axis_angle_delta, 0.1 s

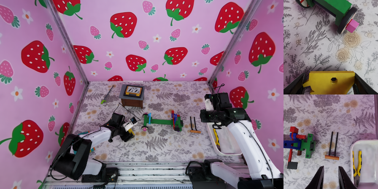R 260 -297 219, 50 -1 -87, -1 -100 0, 27. L 253 146 29, 30 -48 -83, -85 -52 0, 77. Camera -122 61 885, 64 0 -77, -1 -100 -1

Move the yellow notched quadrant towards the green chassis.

right rotation: 0.26 -0.85 -0.46 0.1; gripper: 2.8
left position: -0.8 -0.2 -0.5; rotation: -0.30 -0.04 -0.95 1.8; gripper: 3.5
